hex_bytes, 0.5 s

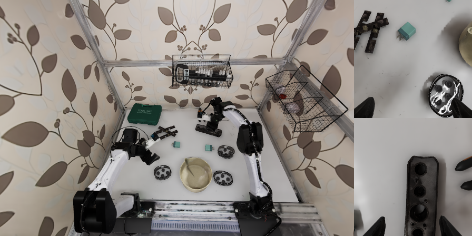R 183 816 635, -34 93 14, 31 -3 95, 62. L -164 739 409, 49 79 37, 60 0 -80, 93. Camera 887, -3 75 66, 100 4 0

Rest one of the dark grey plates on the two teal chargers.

7A588D8577EF7FB821534800800800800800800000
